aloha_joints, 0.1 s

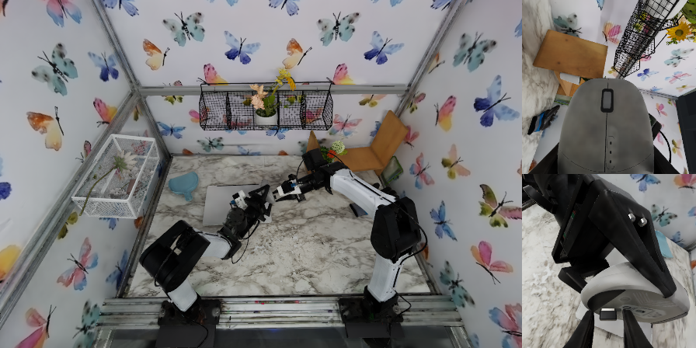R joints 24 109 91 -44 -54 -85, 342 -1 202, -9 85 -51, 86 32 39, 26. L joints -38 96 30 70 -1 -105, 352 34 207, 80 -60 7, 10 24 97, 62. Camera -119 65 884, 64 -1 -77, -1 -100 0
[-0.655, 1.678, 0.524, 1.229, -0.026, -1.834, 0.67, 0.424, 1.909, 1.580, -0.767, -0.943, -1.481, 0.28]

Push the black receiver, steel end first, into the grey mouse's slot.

[-0.653, 1.681, 0.525, 1.213, -0.026, -1.837, 0.55, 0.383, 1.971, 1.575, -0.744, -1.129, -1.543, 0.28]
